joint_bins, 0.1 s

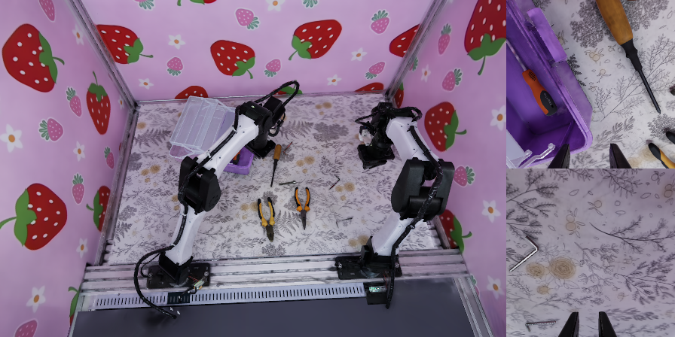R joints -7 102 83 -73 0 -11, 314 -346 109, -3 0 -100, 7 -100 0, 16. L joints -39 130 129 -82 -8 6, 377 32 135, 19 3 -98, -68 -72 -15, 30. Camera -166 48 971, 50 0 -87, -4 -100 -3

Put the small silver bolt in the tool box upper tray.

128 128 128 128 128 128 43 122 133 132 127 135 146 82
